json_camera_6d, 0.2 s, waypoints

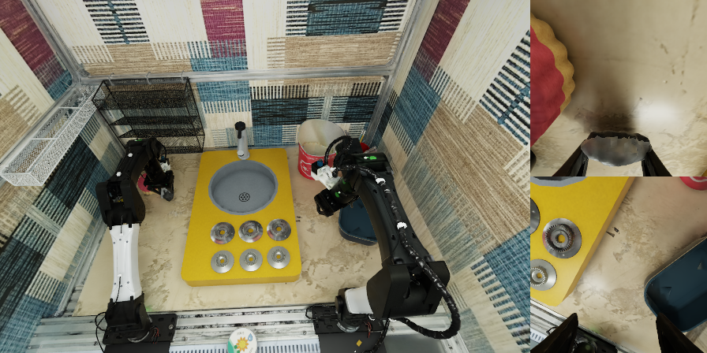R 193 84 750, -13 44 89, 85 -42 33, 71. L -407 62 1034, 7 67 74, 100 -9 -1, 45. Camera 853, -2 -64 -77
{"right": {"position": [0.193, 0.084, 0.750], "rotation": [-0.518, -0.793, 0.319, 0.845, -0.419, 0.333], "gripper": 0.071}, "left": {"position": [-0.407, 0.062, 1.034], "rotation": [-0.065, -0.736, 0.674, 0.995, -0.095, -0.007], "gripper": 0.045}}

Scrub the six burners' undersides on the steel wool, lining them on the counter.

{"right": {"position": [0.193, 0.084, 0.750], "rotation": [-0.518, -0.793, 0.319, 0.845, -0.418, 0.333], "gripper": 0.071}, "left": {"position": [-0.409, 0.071, 1.037], "rotation": [-0.075, -0.711, 0.699, 0.995, -0.102, 0.002], "gripper": 0.041}}
